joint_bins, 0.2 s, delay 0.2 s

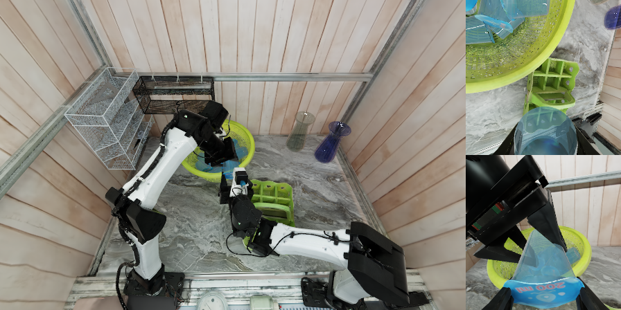R joints 68 97 54 44 55 6, 297 50 268, 98 21 1, 21 -97 -14, 59. L joints -28 111 126 -83 18 -41, 351 60 275, 18 -44 -88, 11 -88 46, 44. Camera -51 28 799, 63 4 -77, 6 -100 0

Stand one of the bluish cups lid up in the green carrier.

128 128 128 128 128 128 42 128 128 128 128 127 128 0
